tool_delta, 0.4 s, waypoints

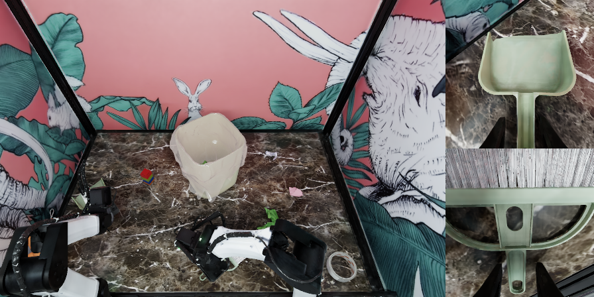R -39 898 210, -3 100 -6, 67 -2 -74, 36. L -465 887 420, -49 72 50, 72 1 69, 36. Camera 912, 0 78 63, 100 0 0

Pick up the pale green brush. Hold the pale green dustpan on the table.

R499497500502500500476 L499502501499500501477
